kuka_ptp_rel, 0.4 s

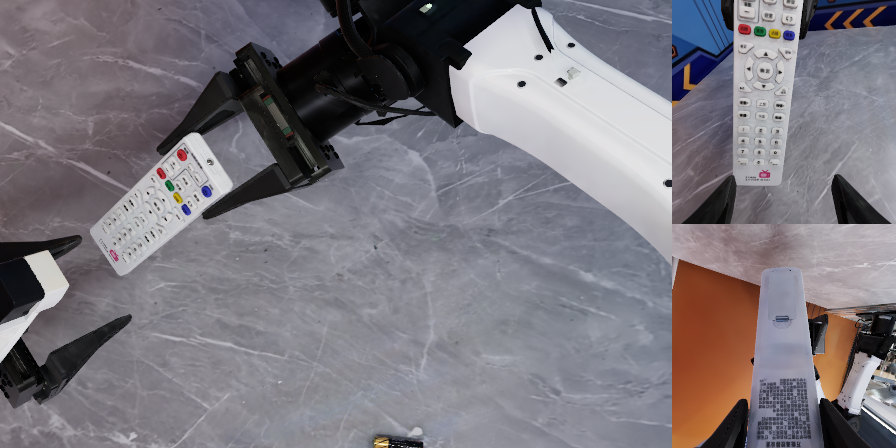R joints 22 123 103 -39 -66 107, 398 19 201, -15 93 -34, -93 -25 -27, 48. L joints -5 99 50 4 59 49, 368 129 127, 30 -88 -37, -95 -26 -15, 71. Camera 150 -3 768, 30 -10 -95, -32 -95 0

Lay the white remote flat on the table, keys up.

R: PTP_REL {A1 0.02, A2 0.12, A3 0.22, A4 -0.34, A5 -0.04, A6 0.11}
R: GRIP(4.2)
L: PTP_REL {A1 -0.01, A2 0.14, A3 -0.14, A4 0.84, A5 0.09, A6 -0.19}
L: GRIP(72.0)
